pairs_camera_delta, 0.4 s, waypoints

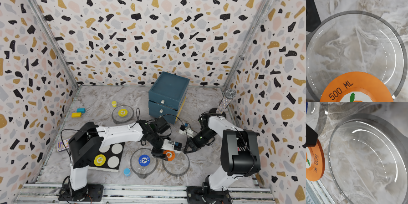R 172 260 815, -59 69 42, 63 7 77, 0. L 76 267 805, 52 68 51, -33 71 -62, 62. Camera 866, 0 -64 -77

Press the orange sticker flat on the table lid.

R: position x=+10 y=+14 z=-6 rotation rx=-1.0 ry=-3.2 rz=-1.3 | L: position x=+19 y=+2 z=+3 rotation rx=+0.0 ry=+4.2 rz=+3.4 grip=-6
